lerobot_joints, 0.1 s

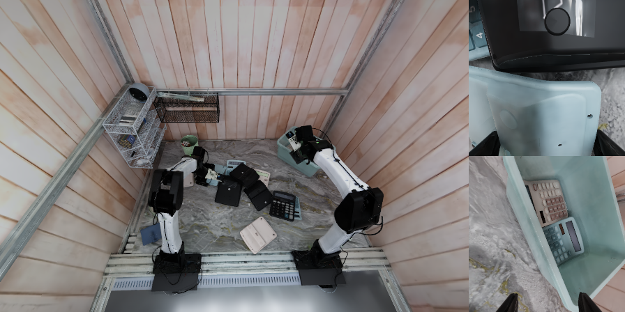R joints 11 97 91 -50 21 -24, 435 -287 221, 56 -26 -78, 31 -81 49, 49. L joints -9 117 80 -38 17 101, 420 188 35, 21 -32 -93, -89 33 -31, 78. Camera -120 66 893, 63 -2 -78, -3 -100 0
{"right_j1.pos": 10.6, "right_j2.pos": 97.2, "right_j3.pos": 90.6, "right_j4.pos": -49.9, "right_j5.pos": 21.5, "right_j6.pos": -24.3, "right_grip.pos": 57, "left_j1.pos": -9.0, "left_j2.pos": 116.7, "left_j3.pos": 80.5, "left_j4.pos": -38.4, "left_j5.pos": 17.0, "left_j6.pos": 100.8, "left_grip.pos": 90}

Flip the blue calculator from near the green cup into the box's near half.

{"right_j1.pos": 20.5, "right_j2.pos": 88.7, "right_j3.pos": 84.1, "right_j4.pos": -50.5, "right_j5.pos": 32.2, "right_j6.pos": -6.3, "right_grip.pos": 57, "left_j1.pos": -9.0, "left_j2.pos": 114.1, "left_j3.pos": 84.2, "left_j4.pos": -46.5, "left_j5.pos": 17.1, "left_j6.pos": 100.8, "left_grip.pos": 63}
